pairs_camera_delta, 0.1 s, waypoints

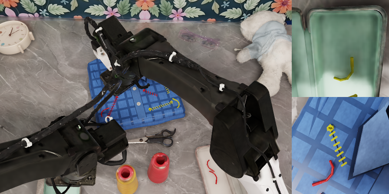R -77 -37 744, -26 22 94, 75 -57 34, 14. L -186 186 647, -35 38 86, 94 14 32, 1. Camera 702, 1 -52 -85

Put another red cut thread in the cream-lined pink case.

R: position x=-4 y=-2 z=-1 rotation rx=+0.5 ry=-0.9 rz=+0.4 grip=+1 | L: position x=-2 y=-6 z=-6 rotation rx=+1.4 ry=-0.3 rz=-0.1 grip=-1
